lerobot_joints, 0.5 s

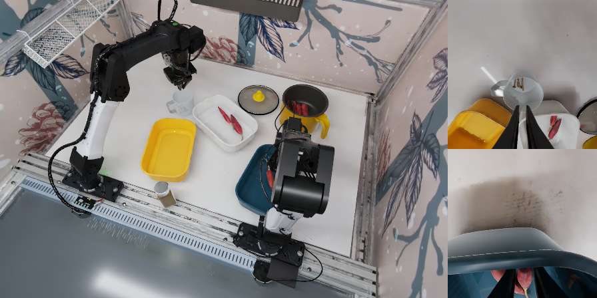R joints 6 84 39 -36 4 20, 246 -290 20, 16 -5 -99, -25 -97 1, 27. L joints -23 131 125 -83 -9 -75, 426 159 124, 8 14 -99, 80 -60 -2, 11. Camera -252 -246 842, 53 18 -83, 33 -94 0
{"right_j1.pos": 5.9, "right_j2.pos": 84.0, "right_j3.pos": 39.2, "right_j4.pos": -35.9, "right_j5.pos": 4.3, "right_j6.pos": 19.8, "right_grip.pos": 28, "left_j1.pos": -22.7, "left_j2.pos": 130.7, "left_j3.pos": 125.3, "left_j4.pos": -83.1, "left_j5.pos": -9.0, "left_j6.pos": -74.6, "left_grip.pos": 12}

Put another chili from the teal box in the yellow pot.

{"right_j1.pos": 5.9, "right_j2.pos": 84.0, "right_j3.pos": 38.2, "right_j4.pos": -34.2, "right_j5.pos": 4.4, "right_j6.pos": 19.8, "right_grip.pos": 29, "left_j1.pos": -22.7, "left_j2.pos": 130.7, "left_j3.pos": 125.3, "left_j4.pos": -83.1, "left_j5.pos": -9.0, "left_j6.pos": -74.6, "left_grip.pos": 12}
